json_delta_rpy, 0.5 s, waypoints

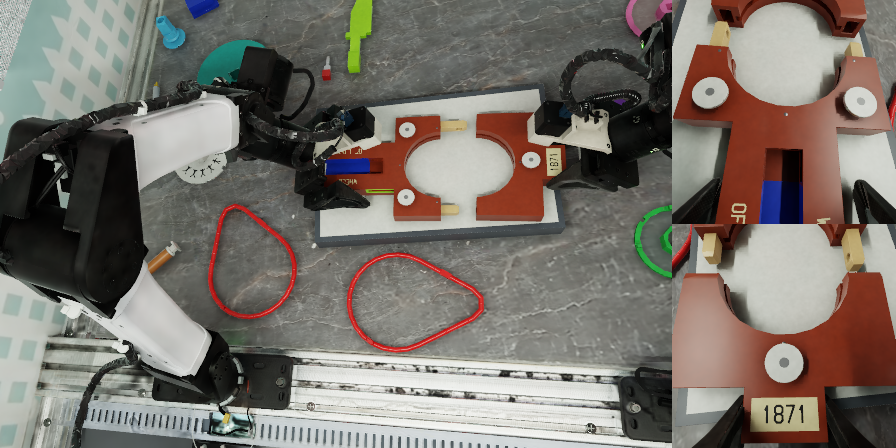R 302 -145 48, 1 64 -77, 100 -2 -1, 50. L 299 121 46, -1 -71 -70, -100 -3 5, 90. Camera -1 3 712, 31 21 -93, 7 -98 -20

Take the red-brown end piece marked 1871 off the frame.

{"right": {"position": {"x": 50.6, "y": -6.5, "z": 50.0}, "rotation": {"roll": -2.0, "pitch": 1.2, "yaw": -11.5}, "grip": 0.43}, "left": {"position": {"x": -4.1, "y": 59.9, "z": 40.0}, "rotation": {"roll": 3.2, "pitch": 0.5, "yaw": 11.2}, "grip": 0.89}}
